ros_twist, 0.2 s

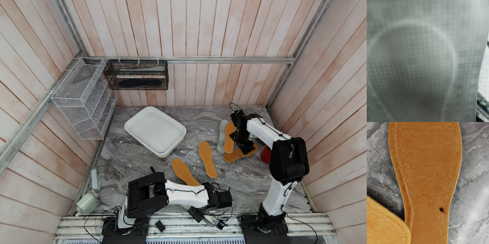R 355 -268 92, 6 -18 -98, -92 -40 2, 89. L 66 -23 13, 8 8 -99, -74 67 -1, 65. Camera -122 49 892, 64 0 -77, -1 -100 0

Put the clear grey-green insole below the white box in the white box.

right_twist: {linear: {x: 0.000, y: 0.000, z: 0.000}, angular: {x: 0.00, y: 0.00, z: 0.00}}
right_gripper: {position: 0.088}
left_twist: {linear: {x: -0.012, y: -0.002, z: 0.066}, angular: {x: -0.01, y: 0.01, z: 0.00}}
left_gripper: {position: 0.024}
